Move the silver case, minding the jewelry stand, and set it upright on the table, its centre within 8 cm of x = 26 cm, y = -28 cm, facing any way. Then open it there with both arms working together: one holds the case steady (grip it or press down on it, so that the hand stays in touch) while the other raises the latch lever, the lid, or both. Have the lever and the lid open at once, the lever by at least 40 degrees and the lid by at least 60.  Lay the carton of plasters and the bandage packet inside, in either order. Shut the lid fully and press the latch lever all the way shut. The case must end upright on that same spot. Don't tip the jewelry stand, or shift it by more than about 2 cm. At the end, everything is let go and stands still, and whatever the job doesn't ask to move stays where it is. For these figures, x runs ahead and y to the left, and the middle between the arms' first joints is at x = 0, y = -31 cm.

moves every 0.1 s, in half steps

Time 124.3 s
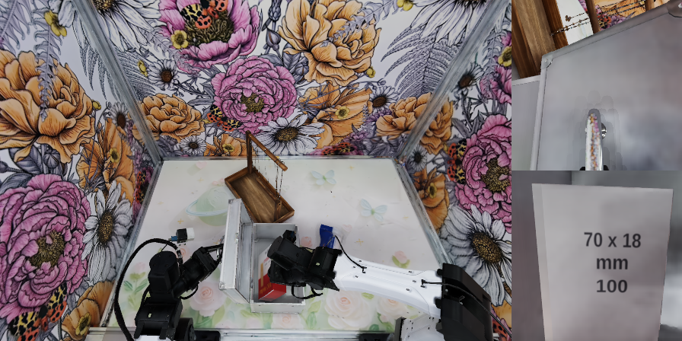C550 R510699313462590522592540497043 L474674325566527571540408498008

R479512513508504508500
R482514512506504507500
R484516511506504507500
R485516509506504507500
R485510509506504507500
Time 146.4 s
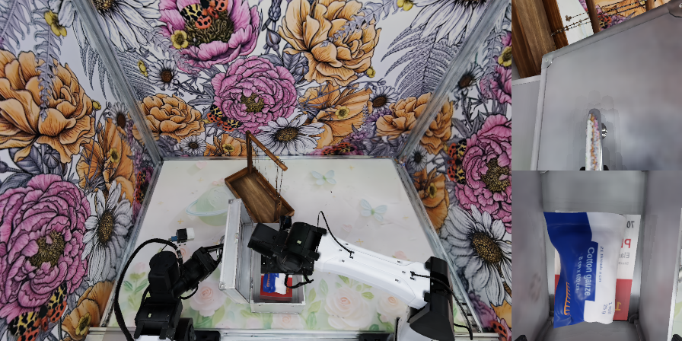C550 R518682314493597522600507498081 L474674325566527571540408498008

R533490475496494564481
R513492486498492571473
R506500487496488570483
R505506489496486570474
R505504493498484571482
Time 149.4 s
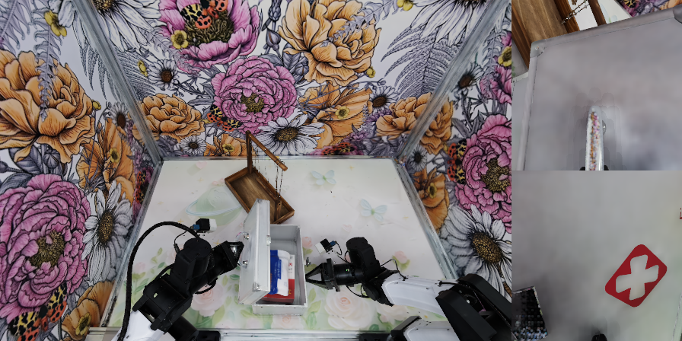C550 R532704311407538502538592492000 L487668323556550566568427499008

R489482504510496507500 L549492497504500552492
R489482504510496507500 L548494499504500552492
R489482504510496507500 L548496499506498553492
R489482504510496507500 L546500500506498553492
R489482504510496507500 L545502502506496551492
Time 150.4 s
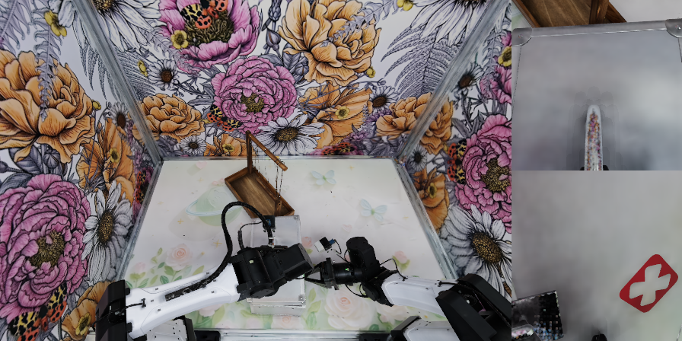C550 R531702312407536503536593496000 L509675322510574566599491495008

R498496499 L522508505507494518492
R498496499 L514506504504494511492
L512508503502494510492
L510508502503494508492
L508512501501494503492
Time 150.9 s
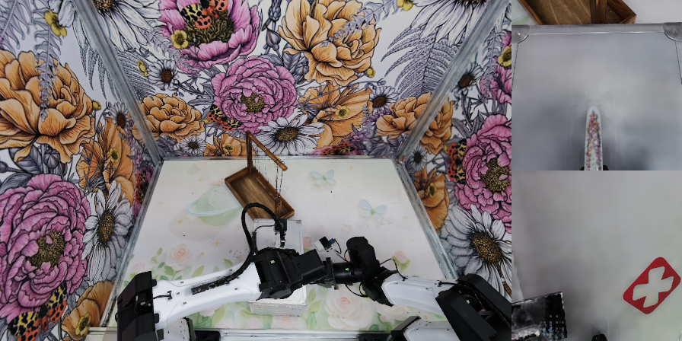C550 R531702312406535503535594497000 L511677322502575566600502495008

L509518500499494502492
L508524497
L508530497497494503492
L509534495495496502492
L509540495494496504492
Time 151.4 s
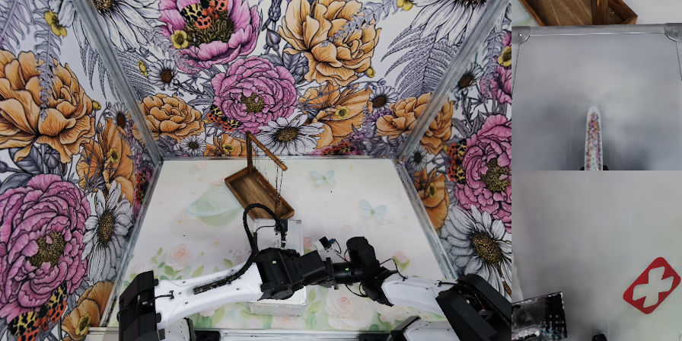C550 R531702312406535503535594497000 L512677322501574567600503495008

L509540495494496504492
L507540494494496504492
L507540494492496503492
L507540494492496503492
L507540494492496503492
L507540494492496503492
L507540494492496503492
L507540494492496503492
L507540494492496503492
R518488493500502500500 L507540494492496503492
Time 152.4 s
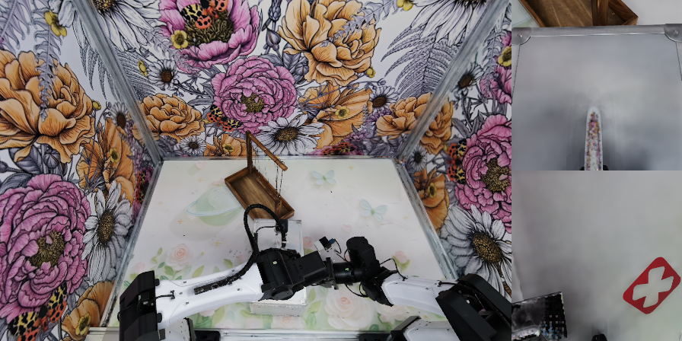C550 R531702312406535502535594497000 L512677322500574568600504495008

R538478488500506500500 L507540494492496503492
R547464496500506500500 L507540494492496503492
R553466503496508498500 L507540494492496503492
R539474515492504494500 L507540494492496503492
R526468525492500494500 L507540494492496503492
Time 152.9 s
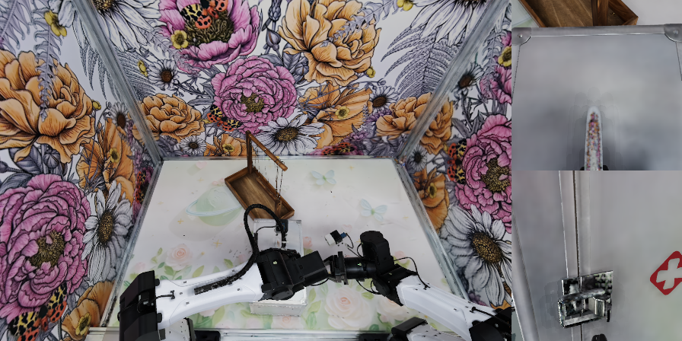C550 R537692315406533507533595498000 L512677322500574568600504495008

R505480524493498495500 L507540494492496503492
R490498518492498494500 L507540494492496503492
R487528505489500495500 L507540494492496503492
R487536501492502494500 L507540494492496503492
R492536503 L507540494492496503492
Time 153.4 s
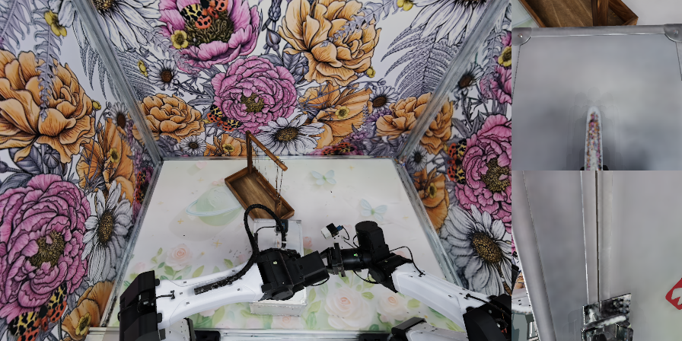C550 R535691319406533504533594496000 L512677322500574568600504495008

R498540506502506496500 L507540494492496503492
R497546503 L509540493490496502492
R492544503 L509540493490496502492
R484534502 L509540493490496502492
R477526503 L509540493491496500492
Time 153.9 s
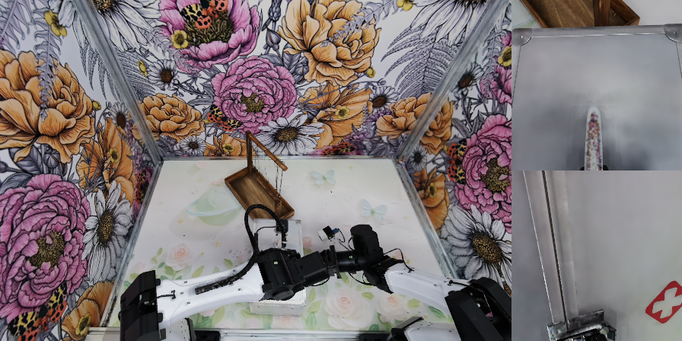C550 R533696319406534504534594495000 L511677322499573568600505496008

R484520502 L509540493491496500492
R488516502 L514540493490498498492
R496514500 L519540491489498495492
R498512499 L521540492489498495492
R523520497 L524540491488498493492
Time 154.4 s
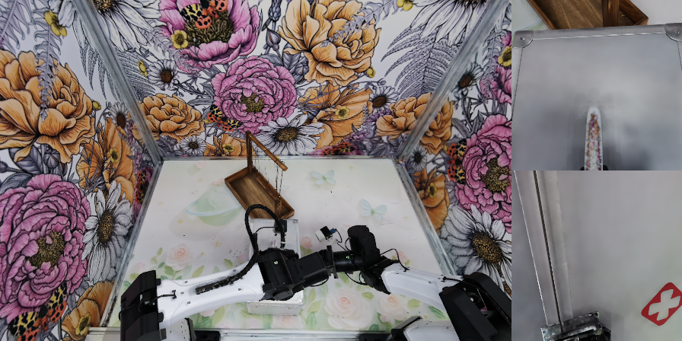C550 R532697320406534505533594495000 L509677323496573569600508497008

R545526496 L524540491488498493492
R564524493502502496514 L526510500497498488492
R573518488499502497511 L527482507505500483492
R554512480499498497508 L526478509505500483492
R540480474497494497540 L526478509505500483540
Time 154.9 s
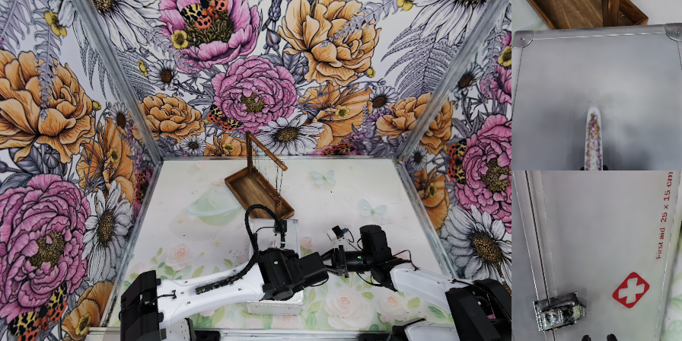C550 R541698321406534509534594496011 L509677323496573569600508497008

R531454474496494498540 L525480508505500483540
R532426481498496499540 L524478510507498483529
R535422480496498498540 L522474514511496485500
R526458474490498498533 L520448498512496483500
R517492470486498496514 L521422481513496484500
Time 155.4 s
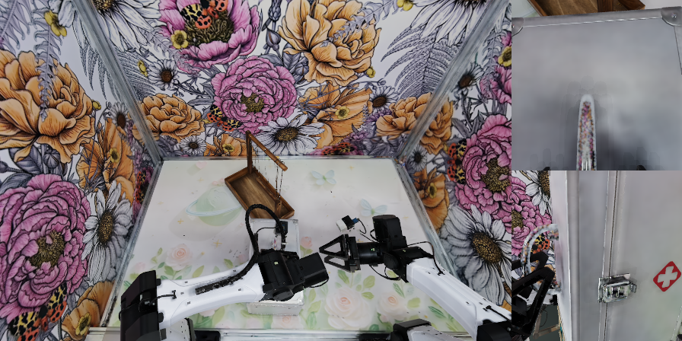C550 R545684321406533508533594501091 L510678320498576565599508494049

R510514472484498497500 L522422484514496482500
R509514480488500497500 L511408485515492480516
R507508488492500499500 L493410491513490484516
R508506492 L488402493514490482508
R508506492 L486404496516492483529
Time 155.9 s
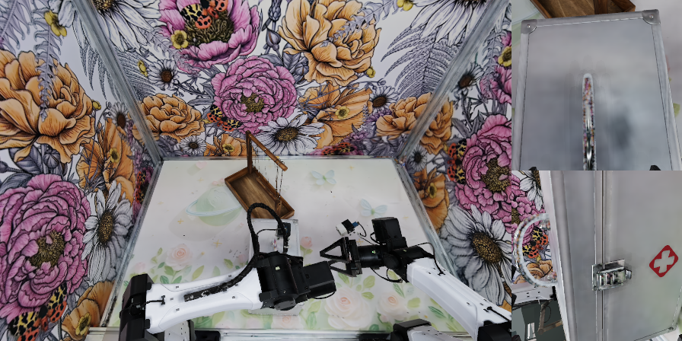C550 R546685319406534505534594497092 L510668314499577564599507493071

R507504494 L485414500516492483529
R506504496 L486422507516492483514
R506504496 L492430509516492483500
R506504496 L495434511517492481500
R506504496 L500436511517492481500
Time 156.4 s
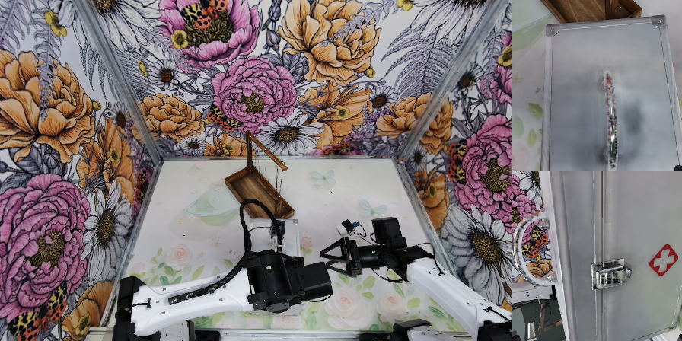C550 R546685319406534505534594497092 L506661311498577564599508493092

R506504496 L502438512518492479500
R506504496 L503438514518494479500
R506504496 L501440513518494479500
R503504497 L503442514518494479500
R503502497 L506446516518494479500
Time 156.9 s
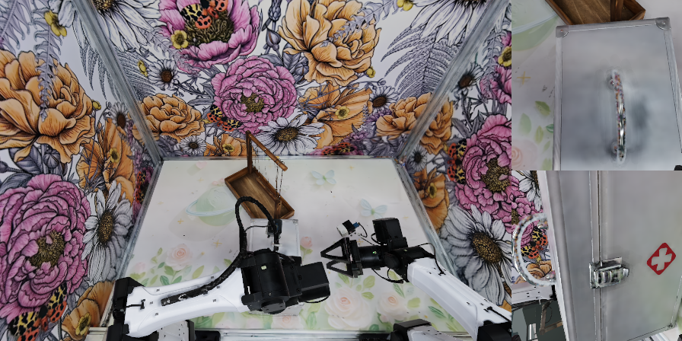C550 R546685319406534505534594496092 L504658310497577564599509493092

L510450517518494479500
L514454519518494477500
L514454517518494477500
L514454517518494477500
L516454518518494477500
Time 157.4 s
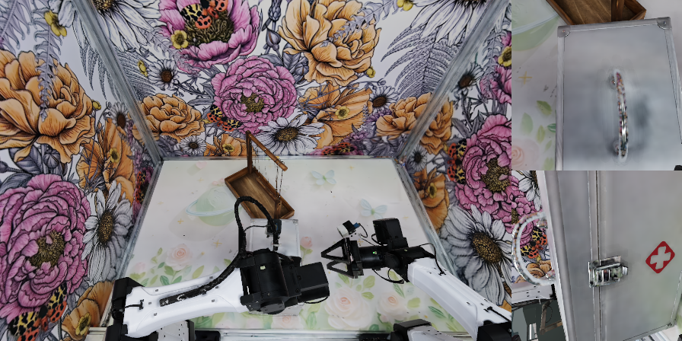C550 R547685318406535505534594495092 L504658310497577564599509493092

L514454519518492477500
L514454519518492477500
L514454519518492477500
L515454520518494477500
L515454520518494477500
L515454520518494477500
L515454520518494477500
L515454520518494477500
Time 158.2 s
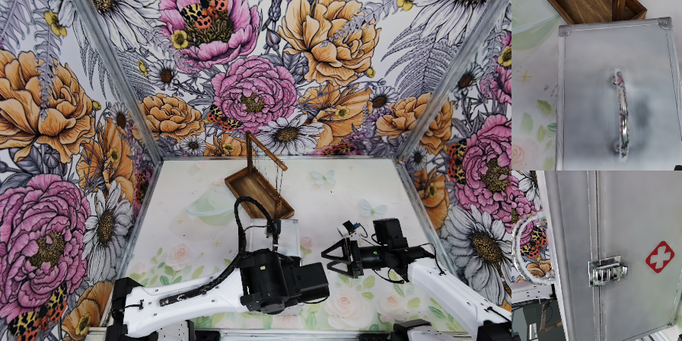C550 R547685318406535505534594495092 L504658310497577564599509494092

L515454520518494477500
L514458517517494481500
L512470514514496487500
L509486510509498493500
L506494507506498496500
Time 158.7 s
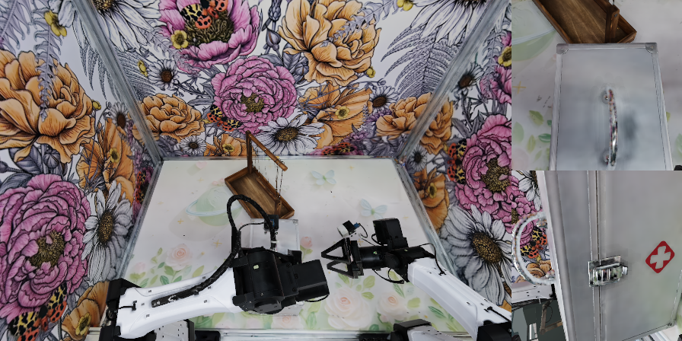C550 R547685318406535505534594495092 L505653312502573568600501496092

L504496506
L502498505
L503498503
L503498503
L503498503
L503498503
L503498503
L503498503
hold
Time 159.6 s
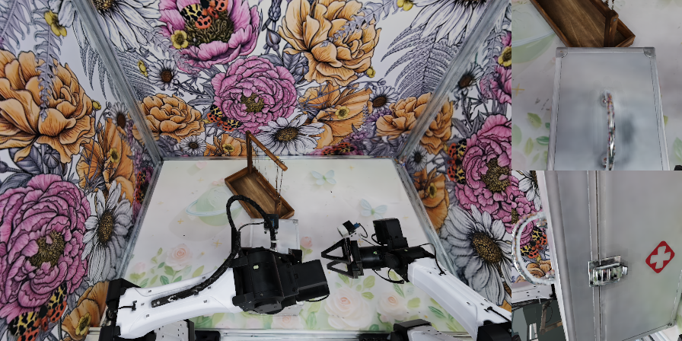C550 R547685318406535505534594495092 L505652312502572569600500497092

hold
hold
hold
hold
hold
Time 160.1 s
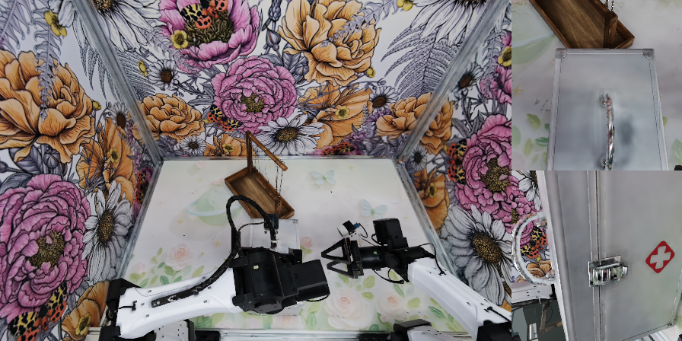C550 R547685318406535505534594495092 L505652313502572570600500497092

hold
hold
hold
hold
hold
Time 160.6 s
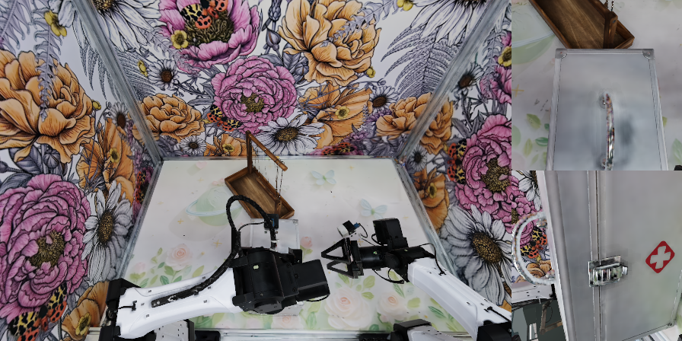C550 R547685318406535505534594495092 L505652313502572570600500497092

done
